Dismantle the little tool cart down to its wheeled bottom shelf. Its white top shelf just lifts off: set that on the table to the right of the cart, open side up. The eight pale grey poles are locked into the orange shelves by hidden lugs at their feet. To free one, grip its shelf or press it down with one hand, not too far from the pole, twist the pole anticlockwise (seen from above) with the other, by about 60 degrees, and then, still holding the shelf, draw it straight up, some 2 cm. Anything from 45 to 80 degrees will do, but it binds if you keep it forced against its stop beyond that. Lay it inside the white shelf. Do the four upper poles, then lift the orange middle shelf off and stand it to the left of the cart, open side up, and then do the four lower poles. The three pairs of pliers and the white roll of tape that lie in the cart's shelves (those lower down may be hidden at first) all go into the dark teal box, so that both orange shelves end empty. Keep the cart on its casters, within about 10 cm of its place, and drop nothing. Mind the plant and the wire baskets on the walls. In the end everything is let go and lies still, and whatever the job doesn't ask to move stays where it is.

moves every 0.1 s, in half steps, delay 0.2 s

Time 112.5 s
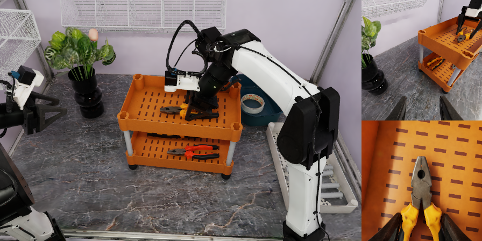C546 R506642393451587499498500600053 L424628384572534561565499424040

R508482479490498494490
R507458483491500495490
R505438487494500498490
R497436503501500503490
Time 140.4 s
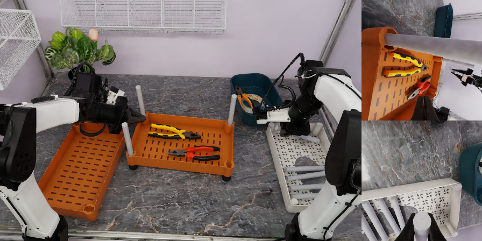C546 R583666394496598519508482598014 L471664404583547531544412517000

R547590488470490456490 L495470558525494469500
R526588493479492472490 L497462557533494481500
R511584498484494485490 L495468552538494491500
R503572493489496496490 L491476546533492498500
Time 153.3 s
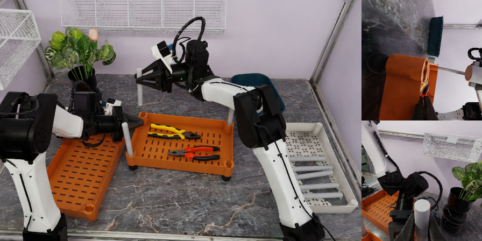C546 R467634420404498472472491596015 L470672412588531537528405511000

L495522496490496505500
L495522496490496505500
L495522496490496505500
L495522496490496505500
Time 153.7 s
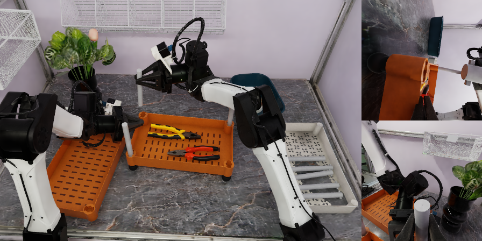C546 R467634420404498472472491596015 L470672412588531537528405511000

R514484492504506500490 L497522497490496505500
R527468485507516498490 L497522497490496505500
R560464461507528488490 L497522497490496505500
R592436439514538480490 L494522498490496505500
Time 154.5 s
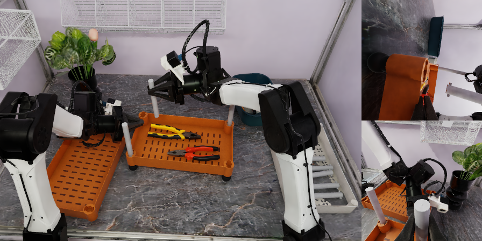C546 R487631406401517498496490599015 L469672410588534534529406518000

R673560447516536431490 L486374464525534490500
R675570446513532428490 L480364452540540481500
R673564451514526426490 L485384440542542480500
R673558453514522424490 L489404440539542483500
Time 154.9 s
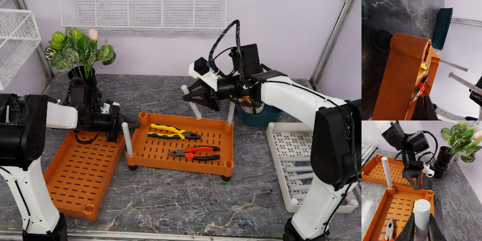C546 R510637401412543519511480597015 L466667404590536525531408522000

R670562459510516424490 L500420451539542489500
R670570465504514424490 L503432460538540496500
R668574471497510426490 L507452466533538498500
R665570474492506426490 L508464469528538500500
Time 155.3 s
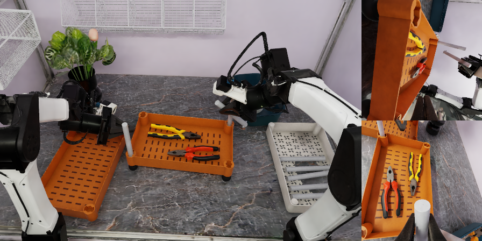C546 R537646398437571533514469594015 L464664395593535510533407514000

R662564479487502428490 L512470479525536497500
R660564485482500431490 L515472489526536495500
R656568492473498438490 L516476502528528489500
R651564497469496443490 L518476515528522483500
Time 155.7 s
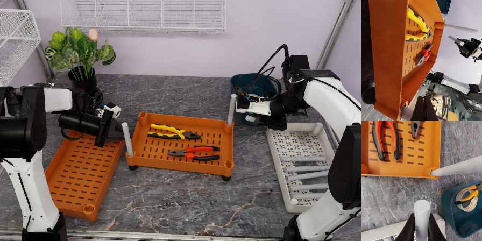C546 R563658396469590530508471595015 L465666390593537494537408510000

R637560502467492453490 L512486524530512484500
R623560505464490460490 L507496531529504486500
R594564511468490472490 L508490529528500487500
R571570517474492479490 L509484527527498487500
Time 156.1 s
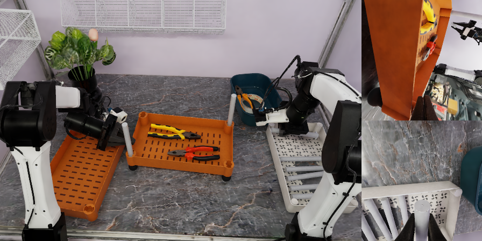C546 R585671399493599513502487599015 L466671389593535485536407508000

R536568512484496492490 L506478528528498489500
R510564513496500499490 L506478528527500491500
R500550504501502503490 L506478528527500491500
R497546492499502504490 L506478528526500493500
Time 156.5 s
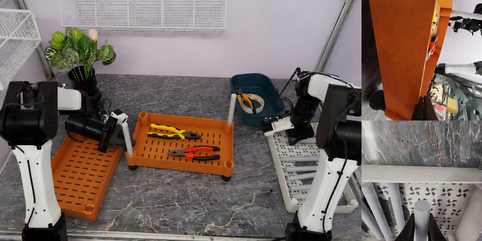C546 R593684401501600501498499600015 L466672388593533486534406508000

R496536488496502505490 L504478527526500493500
R496526488496502505490 L504478527526500493500
R496512488496502505490 L505478526524500494500
R497504490496502505490 L504478523519500495500
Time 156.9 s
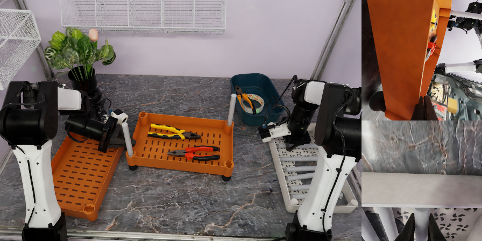C546 R592691401501600501498499600015 L466672389594532486533406506000

R495502490496502505514 L504478519515498495500
R495504490496502505511 L503480510508498495500
R495502490496502505509 L503484503504498495500
R496502488496502505500 L502484501
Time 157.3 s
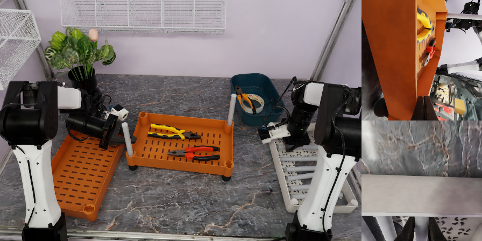C546 R593691401501600501498499600026 L466671392594533489533405498000

R496502488496502505500 L503486499
R496502488496502505500 L501488498
R495502490496502505500 L501492498
R497500490
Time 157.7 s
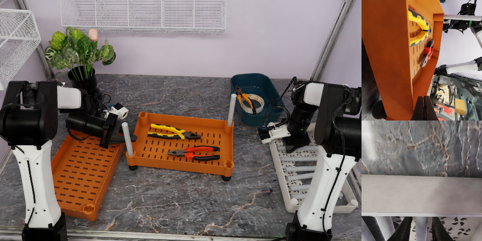C546 R592692401500600501498499600025 L466670392594531490531405497000

R497500492
R498500495
hold
hold
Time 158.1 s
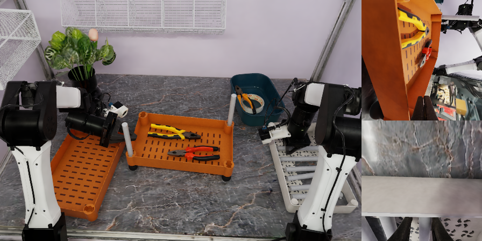C546 R592692400499600499499501600025 L466669392595531490531405496000

hold
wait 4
R495462496 L499510497
R490422492499500502500 L499518497
R476396495505500508500 L499524497499502502500
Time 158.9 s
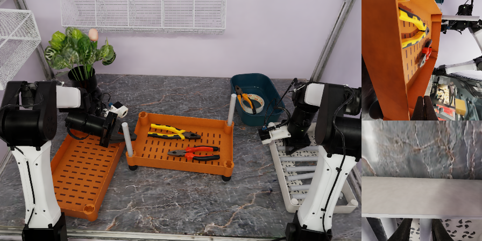C546 R592692399499600499499501600025 L466669392595531490531405497000

R463376503515502512500 L500530500
R427370510536508523534 L498532499500502504500
R395368515550512532534 L497538497498504506500
R363378505559520542518 L497536497498504506500
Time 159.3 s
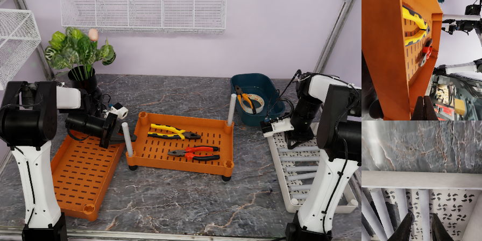C546 R589678398494600502501498600041 L466670392595531490531405497000

R346390498563528552500 L496534499498504506500
R348410495562538556500 L496528499500504506500
R356416502561546558500 L496526499500504506500
R361418510560552560500 L496526499500504506500
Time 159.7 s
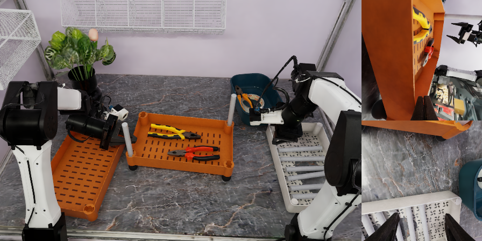C546 R564663390474592531515473595059 L466671391594531489531405498000

R364416518561556564500 L498524499
R364410520560558573500 L498520499
R365402523562562578500 L497518501
R356402522557560584500 L497518501
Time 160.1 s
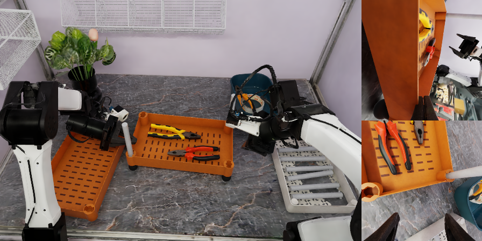C546 R544659384462577551537462585059 L466672391594531489531405498000

R351402519557560591500 L497516501
R346392515553556596500 L498516499
R344382510551552601500 L497516501
R344378508546546604500 L498516499
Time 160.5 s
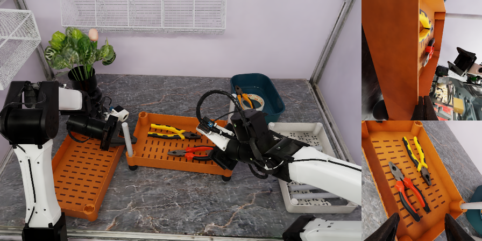C546 R518659378452555568559462572059 L466672391595530488531405499000

R347378503543540605500 L498514499
R356386502534532599500 L497514501
R358382501531524598500 L498514499
R369378507526514594500 L498514499
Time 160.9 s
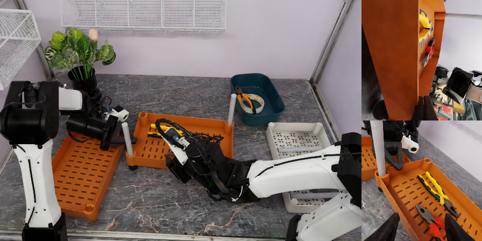C546 R491660373448533579574471561059 L467672391595530488531405499000

R377388508520508587500 L497514501
R408406522514504570500 L498514499
R429422535509502555500 L498514499
R454434540508502540500 L498514499
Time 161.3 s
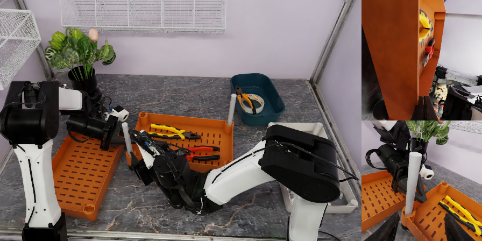C546 R470656374444513582581487558059 L467672391595530488531405499000

R466446545506504528500 L496514499
R478452539506506524500 L498514499
R484454526507504522500 L498514499
R488458515507504522500 L498514499
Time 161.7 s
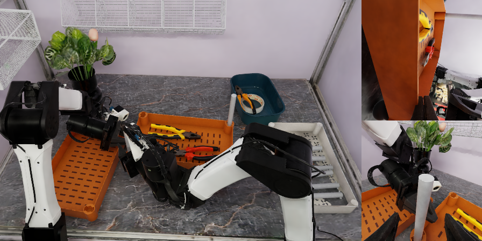C546 R465654380444509582582492556059 L467672391595530488531405499000

R490460509505502519500 L498514499
R493458508505504521500 L498514499
R493452508507504522500 L498514499
R495452509507504522500 L498514499
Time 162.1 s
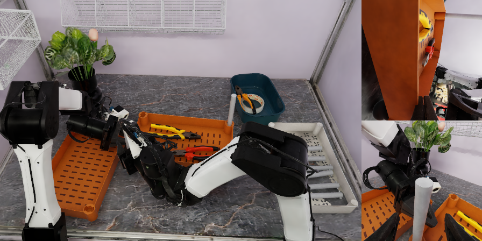C546 R464655381444509582582492557059 L467672391595530488531405499000

R493452508507504522500 L498514499
R495456507505502519500 L498514499
R499466504504502517500 L498514499
R501478503504502512500 L498514499
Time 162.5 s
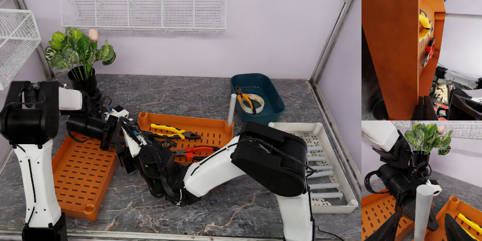C546 R463651381444505582582496557059 L467672391595530488531405499000

R501486503502502507500 L498514499
R501494503 L498514499
L498514499
L498514499
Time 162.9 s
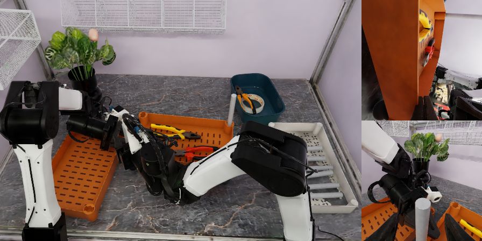C546 R463649382444502583583499556059 L467672391595530488531405499000

L498514499
L498514499
L498514499
L498514499
L498514499
R500502500501500498460 L495520496500502506500
R500502500501500498460 L495524492498504510500
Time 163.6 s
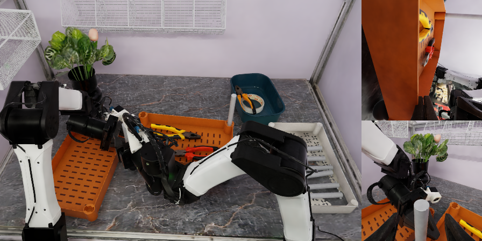C546 R463649382444501583583499556059 L467672391595530488531405499000

R492486488503472503460 L495524492498504510500
R482468476505442510480 L495524492498504510500
R484474468505422508486 L495524492496504509500
R485482460504408506486 L495524492496504509500
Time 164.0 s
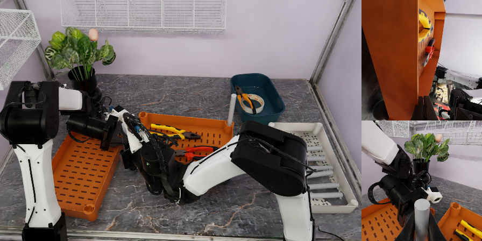C546 R462649382439501579579500561015 L467672391595530488530405498000

R484486457505402504486 L495524492496504509500
R484490453504400501490 L495524492496504509500
R491492451504400501490 L495524490496504509500
R498496450502402501490 L494524489496502509500
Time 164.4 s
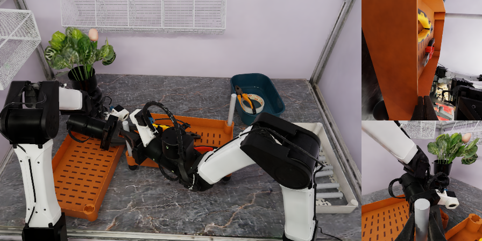C546 R462649382413501549549502587015 L466672392594531488530405497000

R500496455502408501490 L494524489496502509500
R504498461502416501490 L494524489495502509500
R505500472502434501490 L487546484495506518500
R503502482504452500490 L481568478494510528500
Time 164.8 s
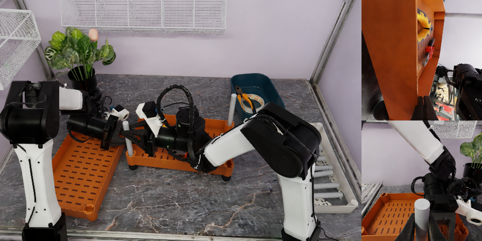C546 R462649381401500510510503599015 L467672392594530488530405497000

R502502484503470499490 L476584474493512534500
R504502484503482499490 L471598469493514540500
R503488486504490501490 L466606465492516544500
R502476488506492502490 L463614462490518548500
